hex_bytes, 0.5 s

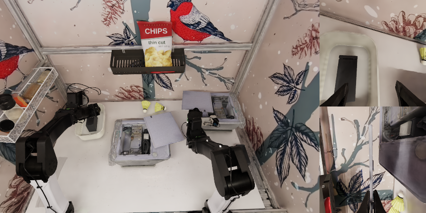R 190 703 605, 25 20 95, 0 98 -21, 4. L -390 749 641, 8 72 69, 96 -25 15, 69. Camera 900, -1 74 67, 100 1 0

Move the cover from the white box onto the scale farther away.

7F97F77FE8117F3802FFF7CD7577B28F77A5900377
